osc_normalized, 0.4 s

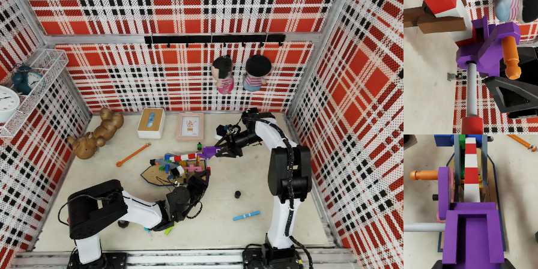R 372 -132 170, -4 82 -56, 100 5 0, 40. L 277 -85 152, 84 -54 -10, 1 -17 98, 15. Camera -133 -64 879, 64 0 -77, -1 -100 -1

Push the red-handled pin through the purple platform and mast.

[0.000, 0.000, 0.000, 0.002, 0.002, 0.010, 1.00, 0.030, 0.003, -0.002, 0.000, 0.000, 0.000, 1.00]
